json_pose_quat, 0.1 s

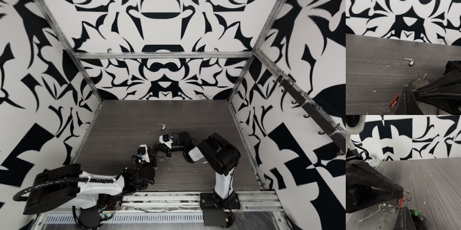R 250 38 116, -2 100 -9, 100 2 -6, 2. L 235 70 132, 98 -6 -18, -4 -99 12, 2. Camera -54 -53 802, 63 -1 -78, -1 -100 1
{"right": {"position": [0.250, 0.038, 0.116], "rotation": [0.495, -0.531, -0.514, -0.457], "gripper": 0.002}, "left": {"position": [0.235, 0.070, 0.132], "rotation": [0.059, 0.766, 0.022, 0.640], "gripper": 0.002}}

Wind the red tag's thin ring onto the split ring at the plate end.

{"right": {"position": [0.253, 0.037, 0.116], "rotation": [0.493, -0.532, -0.513, -0.460], "gripper": 0.000}, "left": {"gripper": 0.000}}
